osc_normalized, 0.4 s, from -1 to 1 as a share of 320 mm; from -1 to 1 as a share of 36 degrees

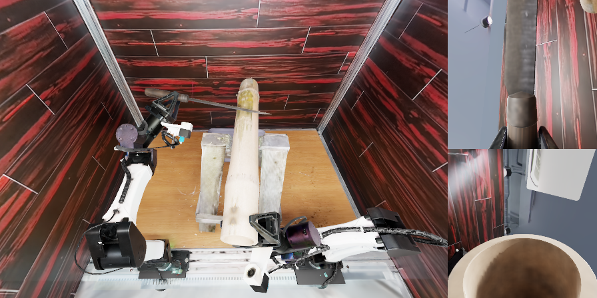R 8 29 462, 5 67 74, -8 -74 67, 76. L 384 210 524, 65 -62 44, 55 -3 -84, 25. Camera -118 58 878, 63 0 -78, -1 -100 -1

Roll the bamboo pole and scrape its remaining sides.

[0.001, 0.000, 0.001, -0.005, 0.002, -0.002, 0.21, 0.349, -0.030, 0.000, 0.000, 0.010, 0.011, 1.00]
